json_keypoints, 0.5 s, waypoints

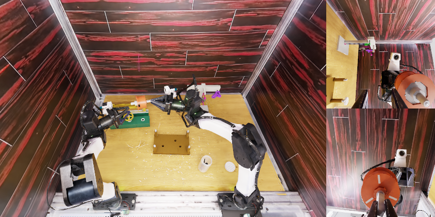R 372 111 332, 13 99 9, 5 9 -99, 11. L 364 250 270, 61 -79 0, 0 0 100, 27. Camera -124 62 885, 63 0 -77, 0 -100 -1
{"right": {"points": [356.5, -7.1, 321.3, 371.5, 110.0, 347.7, 373.2, 112.6, 317.0]}, "left": {"points": [291.0, 344.7, 270.4, 364.3, 249.7, 294.0, 364.3, 249.7, 246.9]}}

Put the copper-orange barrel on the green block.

{"right": {"points": [375.6, -3.3, 271.9, 403.8, 113.3, 282.3, 403.9, 113.4, 262.3]}, "left": {"points": [291.0, 344.7, 270.3, 364.3, 249.7, 294.2, 364.3, 249.7, 246.4]}}
